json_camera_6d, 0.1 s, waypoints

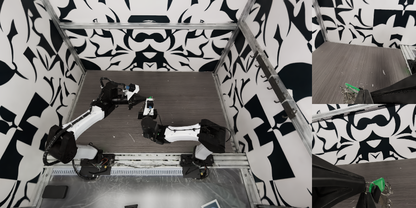R -53 -6 837, -10 -83 54, 98 2 20, 2. L -68 -29 832, 97 -3 26, 17 83 -53, 1. Camera 964, 2 -53 -85
{"right": {"position": [-0.053, -0.006, 0.837], "rotation": [0.181, -0.552, -0.814, 0.979, 0.021, 0.204], "gripper": 0.002}, "left": {"position": [-0.068, -0.029, 0.832], "rotation": [0.196, -0.555, -0.808, 0.168, 0.831, -0.530], "gripper": 0.001}}

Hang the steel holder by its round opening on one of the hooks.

{"right": {"position": [-0.053, 0.000, 0.839], "rotation": [0.321, -0.555, -0.767, 0.936, 0.063, 0.346], "gripper": 0.000}, "left": {"position": [-0.068, -0.028, 0.832], "rotation": [0.194, -0.556, -0.808, 0.175, 0.830, -0.529], "gripper": 0.000}}
